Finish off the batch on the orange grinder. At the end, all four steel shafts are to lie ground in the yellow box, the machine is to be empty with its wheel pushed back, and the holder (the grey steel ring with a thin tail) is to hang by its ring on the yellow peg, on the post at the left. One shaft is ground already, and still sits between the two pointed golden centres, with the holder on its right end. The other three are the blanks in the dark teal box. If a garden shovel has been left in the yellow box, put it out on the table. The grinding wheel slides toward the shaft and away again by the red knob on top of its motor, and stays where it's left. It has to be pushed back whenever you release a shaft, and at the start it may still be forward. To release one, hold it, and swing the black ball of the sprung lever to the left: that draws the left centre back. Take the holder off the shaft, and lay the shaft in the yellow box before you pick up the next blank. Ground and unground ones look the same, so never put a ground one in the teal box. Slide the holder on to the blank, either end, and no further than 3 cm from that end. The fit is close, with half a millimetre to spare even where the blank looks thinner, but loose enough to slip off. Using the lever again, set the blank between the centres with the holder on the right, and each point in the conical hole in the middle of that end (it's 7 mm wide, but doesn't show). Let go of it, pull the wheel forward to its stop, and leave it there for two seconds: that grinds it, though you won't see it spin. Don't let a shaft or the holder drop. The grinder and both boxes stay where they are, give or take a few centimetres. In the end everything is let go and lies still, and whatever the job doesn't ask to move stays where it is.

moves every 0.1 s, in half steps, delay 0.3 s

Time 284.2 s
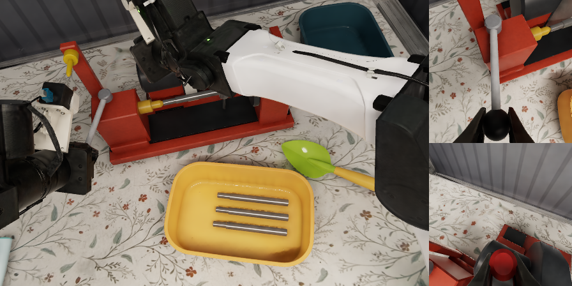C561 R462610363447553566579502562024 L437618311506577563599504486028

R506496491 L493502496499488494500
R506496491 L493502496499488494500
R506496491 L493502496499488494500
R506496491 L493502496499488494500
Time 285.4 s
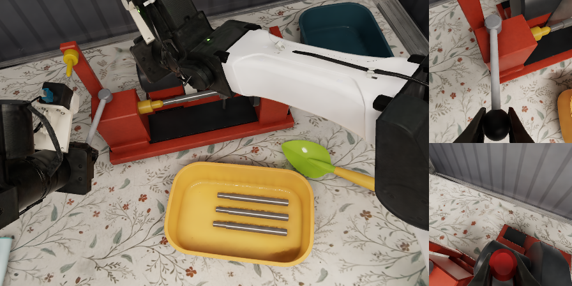C561 R462610363447553566579502562024 L437618311506577563599504486028

R497498524 L493502496499488494500
R495498534 L493502496499488494500
R494500542 L493502496499488494500
R489500543 L493500496499488494500
R486500548505498503500 L493502496499488494500
R485500554509498506500 L493502496499488494500
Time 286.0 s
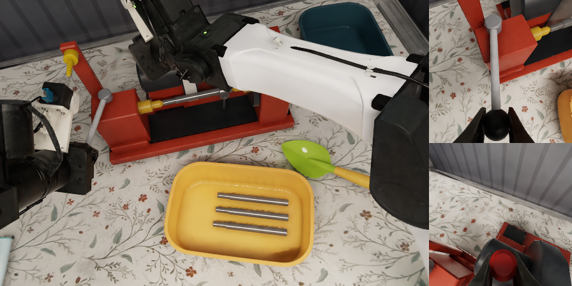C561 R462611363450558564579502561024 L437618311506577563599504486028

R484500560511498506500 L493502496499488494500
R481500563513496509500 L493502496499488494500
R481500563513496509500 L493502496499488494500
R481500562513496509500 L493502496499488494500
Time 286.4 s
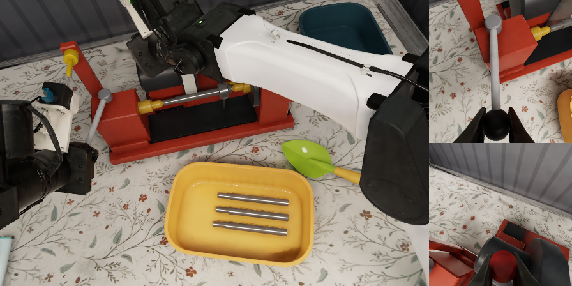C561 R462611364451561562579502561024 L437618311506577563599504486028

R482500558513496509500 L493502496499488494500
R483502552513496509500 L493500496499488494500
R484502548513496509500 L493502496499488494500
R485502546513496509500 L493502496499488494500
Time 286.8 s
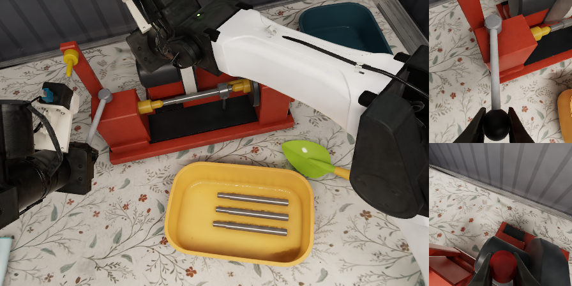C561 R462611366451561562579502561024 L437618311506577563599504486028

R485502546513496509500 L493502496499488494500
R485502546513496509500 L493502496499488494500
R485502544513498509500 L493502496499488494500
R487500536513498509500 L493502496499488494500
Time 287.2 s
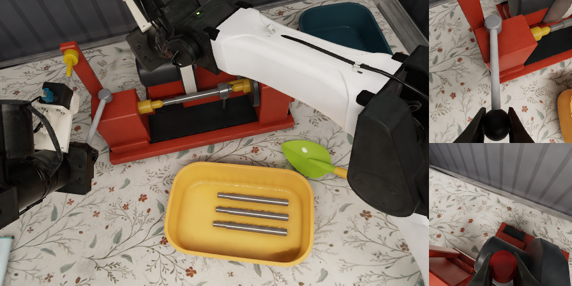C561 R462611367451561562579502561024 L437618311506577563599504486028

R489500524511498506500 L493502496499488494500
R491500513507500506500 L493502496499488494500
R492502509505500503500 L493502496499488494500
R492502509 L493502496499488494500
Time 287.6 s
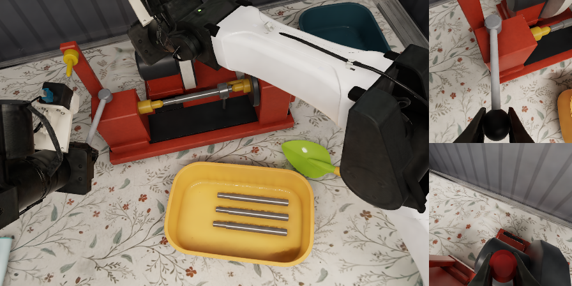C561 R461611371448557563578502562024 L437618311506577563599504486028

R492502509505500503500 L493502496499488494500
R492502509505500503500 L493502496499488494500
R492502509505500503500 L493500496499488494500
R492502509 L493502496499488494500
R492502509 L493502496499488494500
R492502509 L493500496499488494500
R492502509505500503500 L493502496499488494500
R492502509505500503500 L493502496499488494500
R492502509505500503514 L493502496499488494500
R492502509505500503500 L493502496499488494500
R495502505504502503496 L493502496499488494500
R498496489498502502487 L493502496499488494500
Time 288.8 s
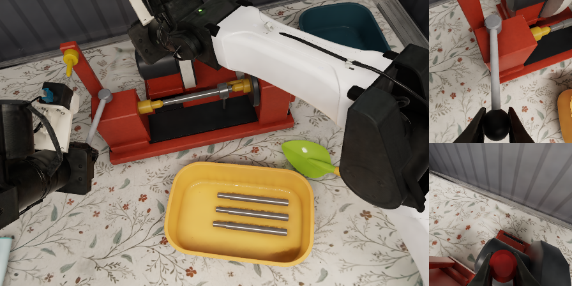C561 R460611373448556564578501563032 L437618311506577563599504486028

R501498486496502499492 L493502496499488494500
R506498491 L493502496499488494500
R508498491 L493502496499488494500
R507498493 L493502496499488494500
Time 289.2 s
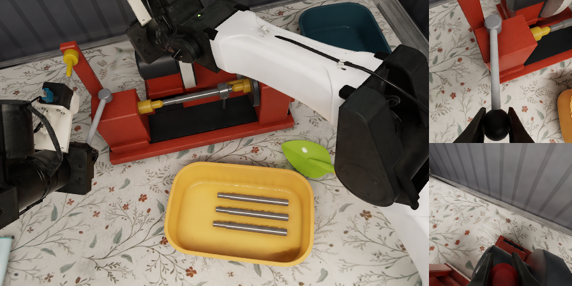C561 R459611374446554565577501564024 L437618311506577563599504486028

R507498493496502497516 L493502496499488494500
R507496493498502498516 L493502496499488494500
R507488487499494494518 L493502496499488494500
R515486485500490488510 L493502496499488494500
R524480474503480476506 L493500496499488494500
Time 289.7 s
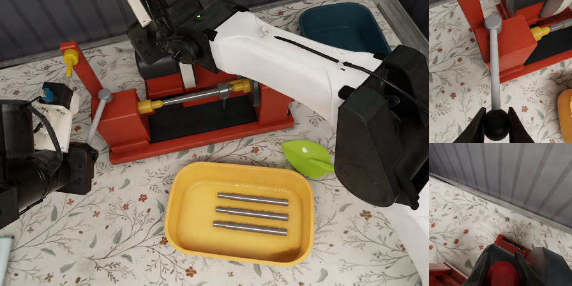C561 R459612373447555565578501563041 L437618311506577563599504486028

R529474467507472467500 L493502496499488494500
R532466462510464461500 L493502496499488494500
R531456459510460461500 L493502496499488494500
R530454453512456462500 L493502496499488494500
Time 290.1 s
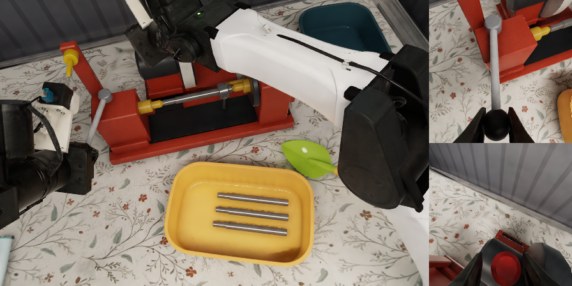C561 R461612370449560562575494566049 L437618311506577563599504486028

R531450447512456464500 L493502496499488494500
R532454435513452464500 L493502496499488494500
R532464425513452466500 L493502496499488494500
R529478416512450464500 L493502496499488494500
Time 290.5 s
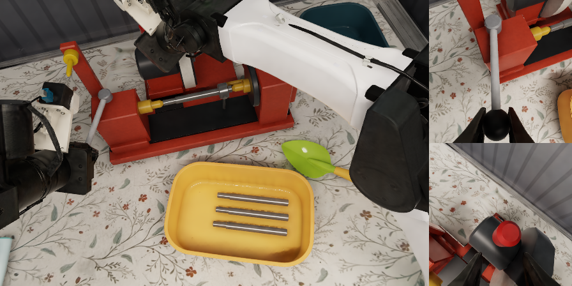C561 R467610365455569556560477577049 L437618311506577563599504486028

R529486416512452464500 L493502496499488494500
R521492415512450464500 L493502496499488494500
R520496414512450464500 L493502496499488494500
R514508433512452464500 L493502496499488494500
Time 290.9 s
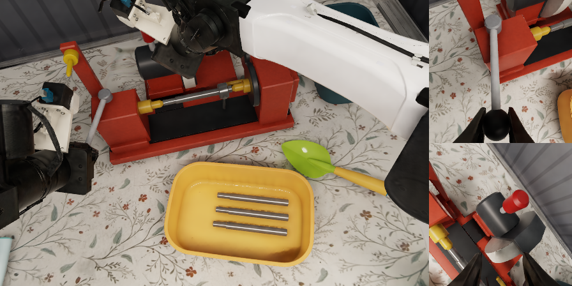C561 R475608355459576551540465585049 L437618311506577563599504486028

R508522453512454464500 L493500496499488494500
R499544473512456464492 L493502496499488494500
R495560483509456465492 L493502496499488494500
R490548490507466475495 L493500496499488494500
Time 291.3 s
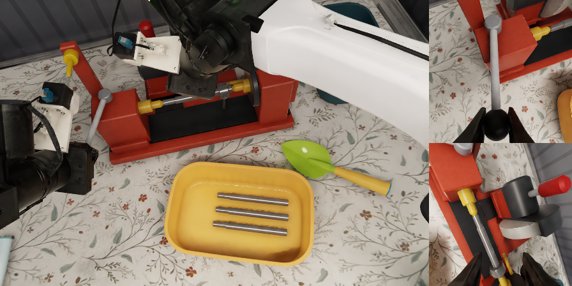C561 R479611345465582545514457589049 L437618311506577563599504486028

R484552499504472480494 L493502496499488494500
R479558504503478486495 L493500496499488494500
R478558506500480488500 L493502496499488494500
R478556508499484494495 L493502496499488494500
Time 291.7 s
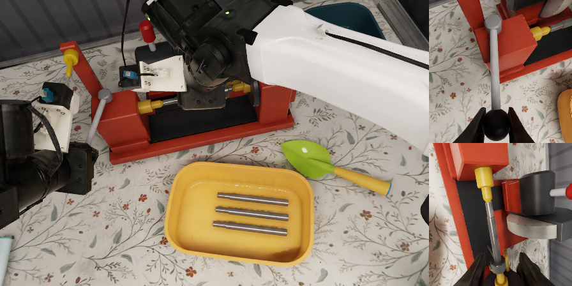C561 R481616343471585545495452588039 L437618311506577563599504486028

R476544509500486498495 L493502496499488494500
R477538512500490500500 L493500496499488494500
R477534512500490502500 L493500496499488494500
R479534512498492502500 L493502496499488494500
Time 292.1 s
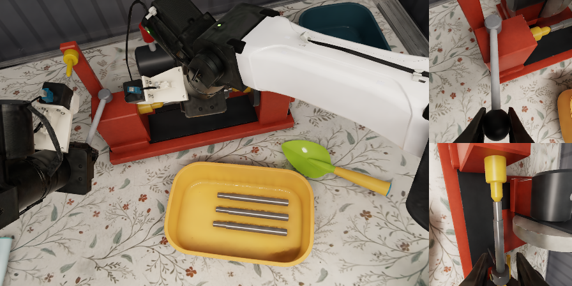C561 R480622344473586543488452587032 L437618311506577563599504486028

R480534510498492502500 L493502496499488494500
R482536511498492502500 L493502496499488494500
R484532509498492502500 L493502496499488494500
R484526507498492502500 L493502496499488494500
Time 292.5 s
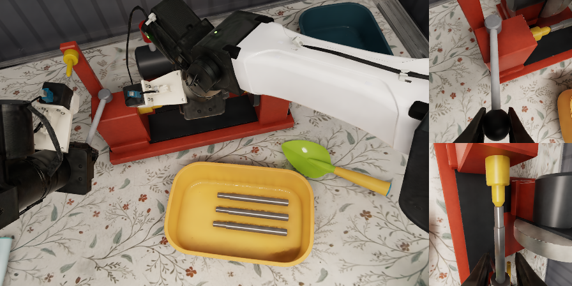C561 R479625345473586544487452587032 L437618311506577563599504486028

R487524505498494502500 L493502496499488494500
R487522505498494502500 L493502496499488494500
R487522503496494501500 L493502496499488494500
R487522503496492501500 L493502496499488494500
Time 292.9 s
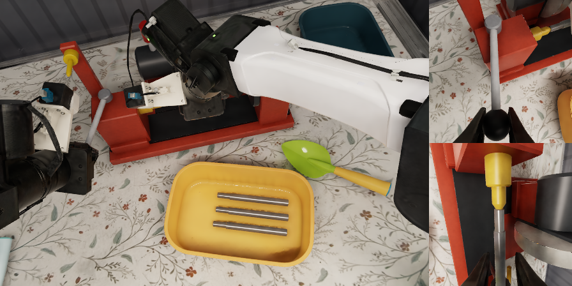C561 R479626346473585544487451586032 L437618311506577563599504486028

R489518502496494501500 L493502496499488494500
R489506502498494502500 L493502496499488494500
R490494500 L493502496499488494500
R490490500 L493500496499488494500
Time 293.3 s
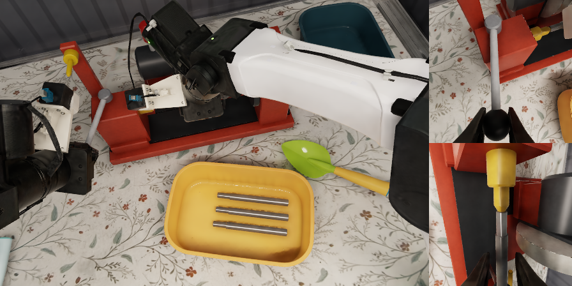C561 R478630346473586543485452587032 L437618311506577563599504486028

R492490500 L493500496499488494500
R494492501 L493502496499488494500
R498496500 L493500496499488494500
L493502496499488494500
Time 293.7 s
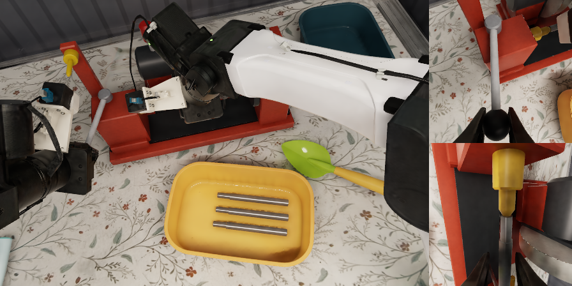C561 R477629346472586542484453587032 L437618311506577563599504486028

L493502496499488494500
L493502496499488494500
R500500500500502500468 L493502496499488494500
R500500500500502500468 L493502496499488494500
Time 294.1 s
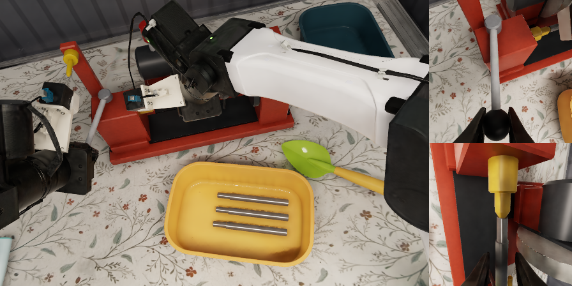C561 R477629346471586542484452586032 L437618311506577563599504486028

R500500500500502500488 L493502496499488494500
R500500502502502500489 L493502496499488494500
R500500502502502500489 L493502496499488494500
L493500496499488494500
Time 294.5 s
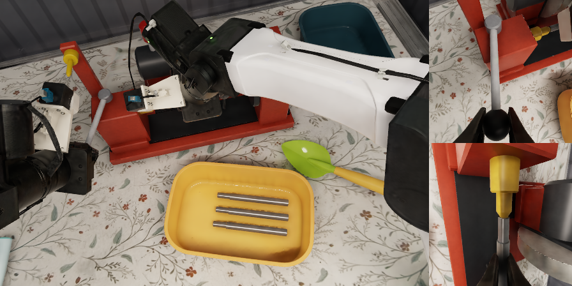C561 R477629346471586542484453587012 L437618311506577563599504486028

L493502496499488494500
L493502496499488494500
L493502496499488494500
L493500496499488494500
L493502496499488494500
L493502496499488494500
L493502496499488494500
L493502496499488494500
L493502496499488494500
L493502496499488494500
L493502496499488494500
L493502496499488494500
L488500498499494494500
L482502498499498494500
L469500504499512494500
L460502506499526494500
L453500511499536494500
L454500515497540493500
L453500519497542493500
R502498498 L454500523497542493500
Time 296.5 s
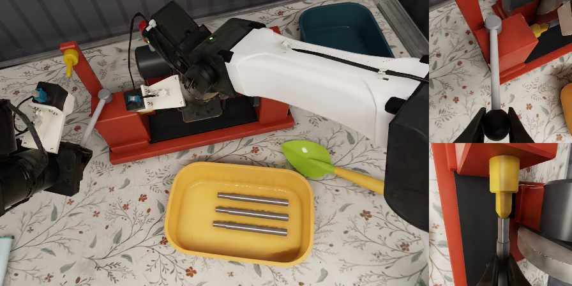C561 R477629346471586542485453587012 L433618312515577562596504472028

R504498499 L458500526497542493500
R505498497 L459500528497542493500
R503498496 L468500526499534494500
R501498496 L475502523499524496500
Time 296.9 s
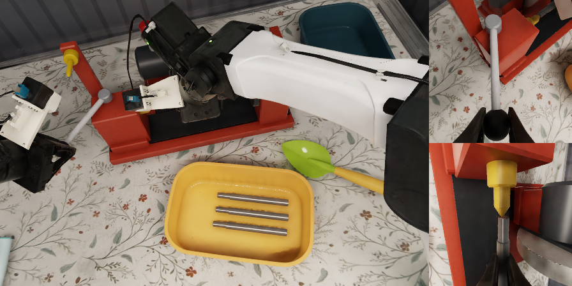C561 R476629346470585543486452587012 L426618315531578555585502448028

R495498495 L482502517499510496500
R491498494 L487502512
R489498494 L492502509499496496500
R487496495 L492502509499494496500
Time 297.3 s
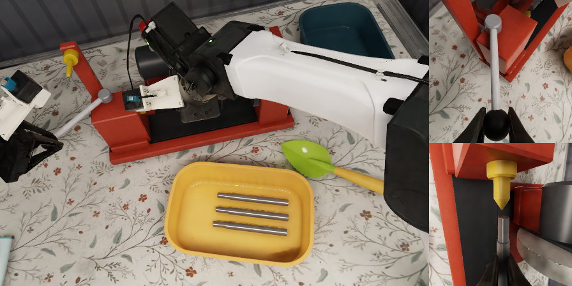C561 R476629346470585543486452587012 L421618318541577548574502433028

R487494493 L492502509499494496500
R487492493 L493502507497494495500
R489488494 L493502507497494495500
R487484495 L493502507496494497500
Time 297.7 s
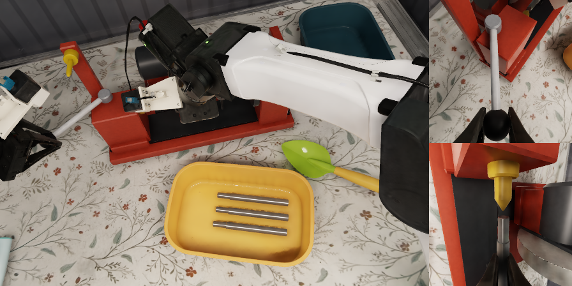C561 R476630346472586543485452587012 L421618318542577548574502433028

R487478495 L493502507496492497500
R487474491 L493502507496492497500
R489460483 L493502507496492497500
R495450476 L493502507496492497500
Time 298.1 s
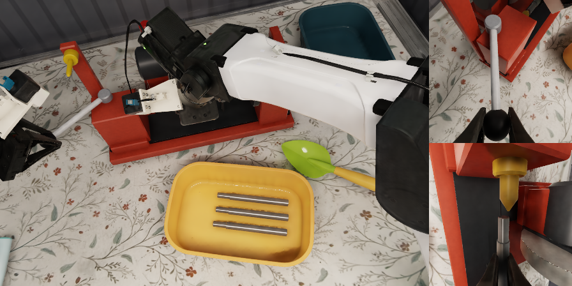C561 R476631346473587542485453587012 L421618318542577548574502432028

R499428467 L493502507496492497500
R500404459504498503490 L493502507496492497500
R506392452501504504490 L493502507496492497500
R510380449499510506490 L493502507496492497500
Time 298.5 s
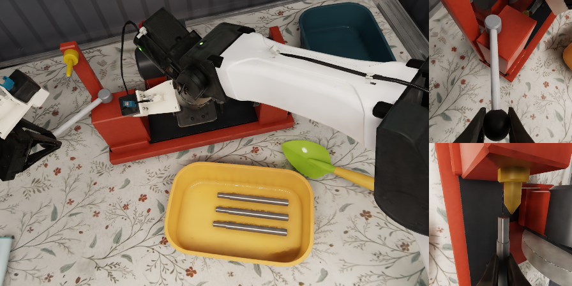C561 R475630344474588541484455588012 L421618318542577548574502432028

R521398447493524507490 L493502507496492497500
R531424447487536503490 L493502507496492497500
R540452443479544502490 L493502507496492497500
R543468441475548501490 L493502507496492497500
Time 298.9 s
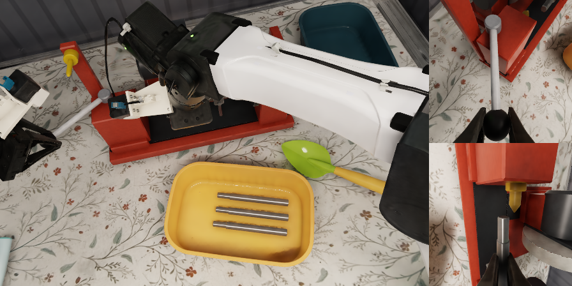C561 R475620338476588540486456589012 L421618318542577548574502432028

R543472441475550503490 L497502504496488497500
R541474441474552505490 L502502500496482497500
R539476441474552507490 L512502490496468497500
R537474438474552509490 L522502482496454497500
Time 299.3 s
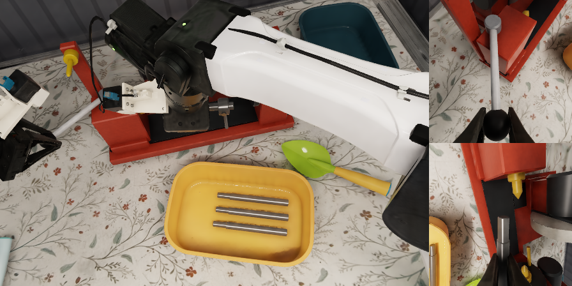C561 R479618331484592535506466594012 L421618318542577548574502432028

R536472436473552513490 L531502480496444497500
R534468433472552517490 L533502478496440497500
R535466430474552519490 L535502481496436497500
R536470426472550519490 L537502481496436497500
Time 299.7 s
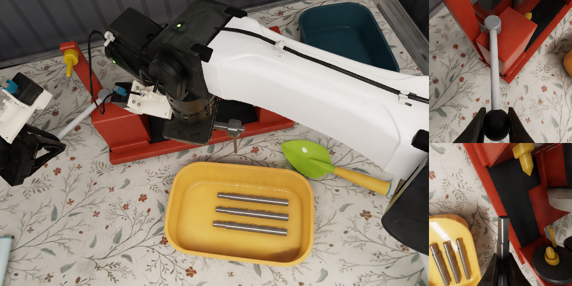C561 R484620324492596527530476592012 L425618316535577554582502443028

R533474427472550519490 L538502485497436495500
R530478431471550521490 L537502487499434496500
R522478443473550523490 L531502490499440496509
R514476454474550525490 L524500493499444494500
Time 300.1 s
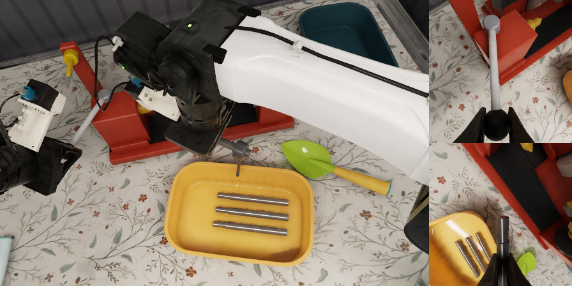C561 R489618316491598519557490582012 L434618312517577561595503470028

R500472471478550528490 L505500495499454494514
R496472481478552530490 L497498493498462489513
R495474485479552531490 L495490487500472490520
R496474489479552531490 L487476483502476490513
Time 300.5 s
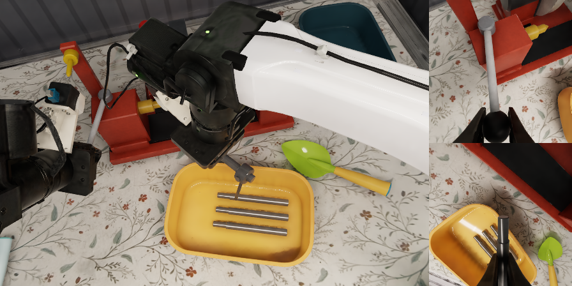C561 R490619311486598513575502566012 L440620312504577563599506487037

R496472489481552533490 L488456469502480490509
R492468490483552535490 L487436454504482491500
R491466492487552536490 L499426445513488488500
R489466496488550538490 L511426445519494486500
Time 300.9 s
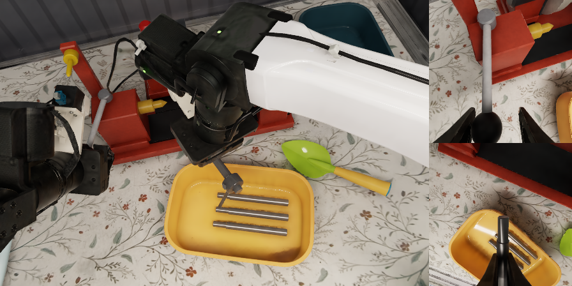C561 R490619311479597510587513548012 L440621311502579562599505490054

R486466497490550539490 L527448448528504483500
R484464499492550539490 L538470453531510480500
R483464503494550540490 L548476463537516477500
R481462504496552542490 L556464475544518474500
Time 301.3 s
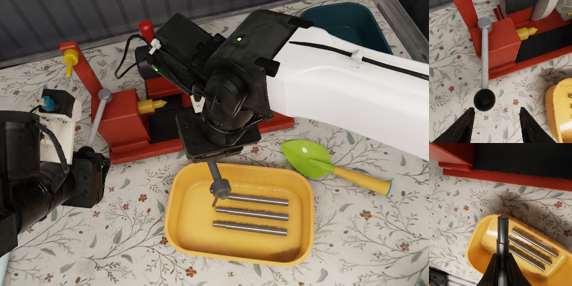C561 R489619310470595513593526524012 L443613303506574567599504487054

R481462504499550543490 L561452482550522474500
R480460506503550544490 L564444485553522472500
R480458508506550542490 L562442486553522472496
R476456507508546538490 L557440489551520472500
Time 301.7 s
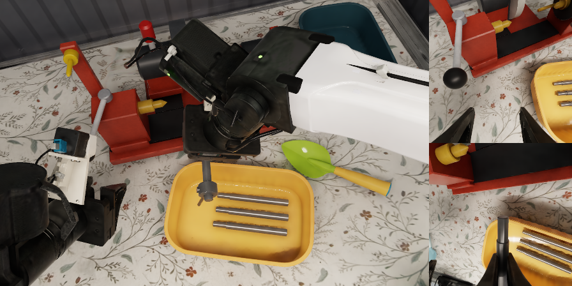C561 R488619311461590520591540497012 L452617295521562576596501472054

R478456508509536535490 L544440495542516474500
R482458511510532531490 L535438497538512475500
R486460509510528529490 L531436498534510474500
R486460507511526527490 L527444495530510475500
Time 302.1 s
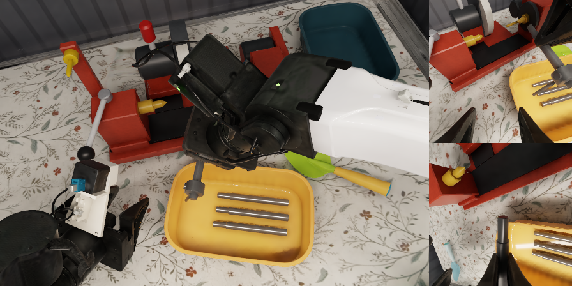C561 R487619311457585530584550481012 L460618291534548581592502460051

R489460506509522524490 L524448495525508477500
R489458506510518522490 L521448496523506478500
R491458506508514520490 L515450497519504479500
R491460504512518523490 L513454497516502481500
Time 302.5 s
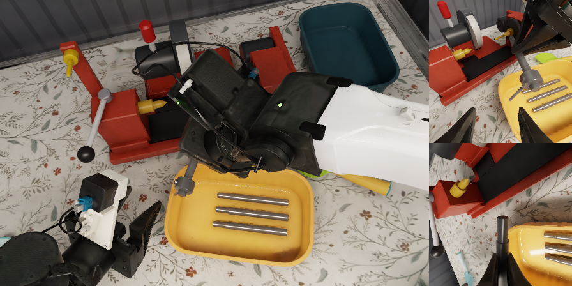C561 R485619312456581538577556471012 L465616290542536583588503453051

R491460504513524525490 L511458496516504481500
R491460504513526525490 L511462494514504482500
R491456506513524525490 L507464497512500482500
R492454511513524525490 L504464499508500483500
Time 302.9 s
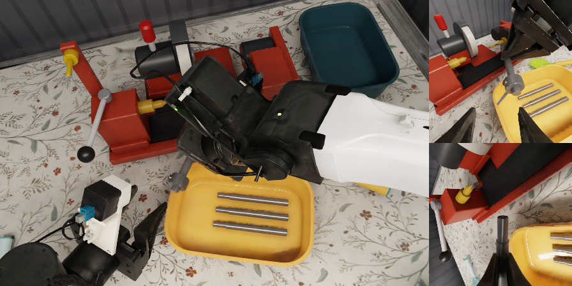C561 R485619312456579543573560466012 L467614289546531583587504451051

R494456509512516521490 L500468500505498485500
R494458507511510518490 L498470502503496484500
R495460505509506516490 L498472502503496486500
R497462504507504514490 L496472501503496486500
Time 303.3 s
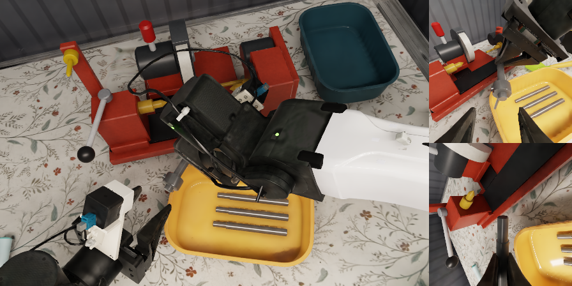C561 R484619312457575550566564461012 L468613289548528583586505449051

R498462502508502512490 L496474501503498486500
R496462499508502512490 L498478502502498488500
R496466499506500511490 L498486502500498492500
R496478499505500507490 L500494502
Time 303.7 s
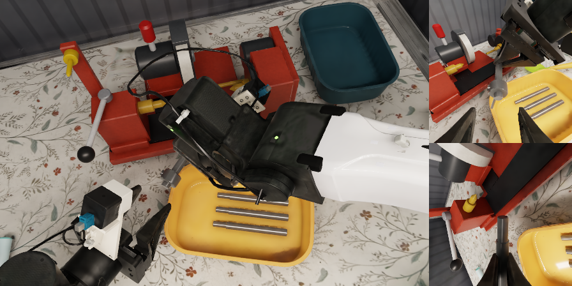C561 R484617313456573552564566461012 L468611288549525584586503449051

R498494502 L500496500
R500504500
R500508500
R500506500
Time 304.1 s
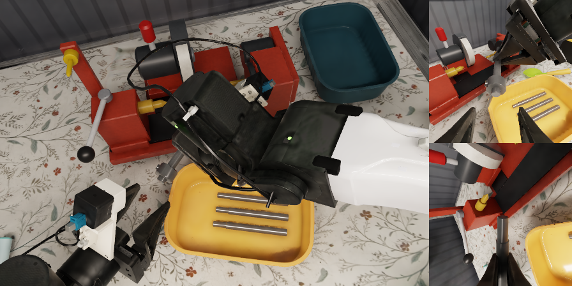C561 R483613313453569555560570462012 L468610288549524584586500450051

R500504500
R500504500
R500504500
R500504500 L500496502
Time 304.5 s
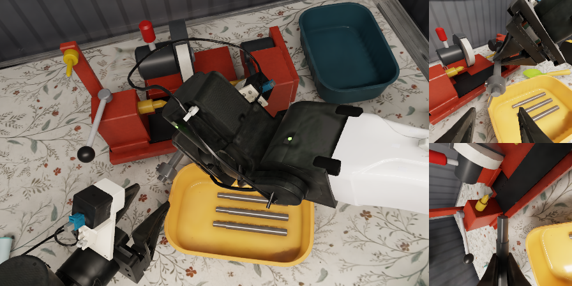C561 R483613313453570555560570462012 L468610288549524584586500450051

R500504500 L500496502
R500504500 L498496502
hold
hold
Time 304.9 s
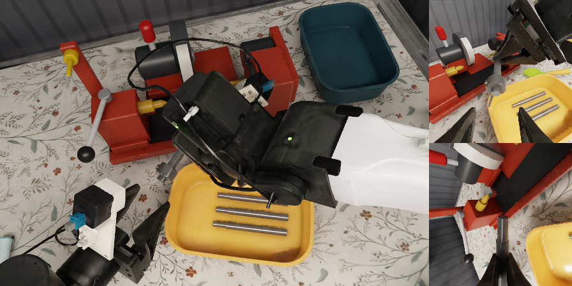C561 R483613313453570555560570462012 L468610288549524584586500450051

hold
hold
hold
L506502511
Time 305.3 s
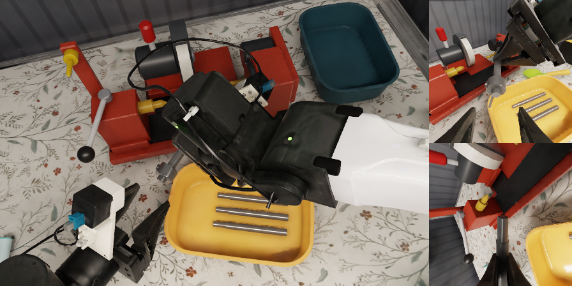C561 R483613313453570555560570462012 L469610289549524584586500450051

L510502520
L516502530
L518496532
L516494530
L515486528509500496500
L514488523507500497500
L512490521507500497500
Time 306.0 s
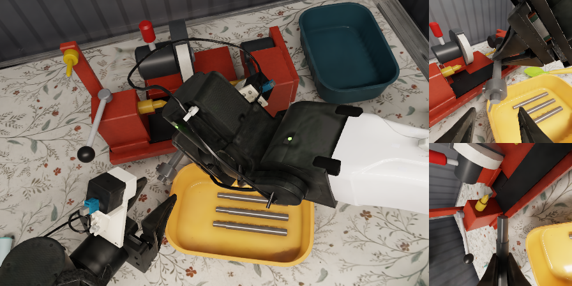C561 R483613313453570555561570462012 L471612293548527583586500450051

L510490520507500497500
L511492518
L511494517
L508494512
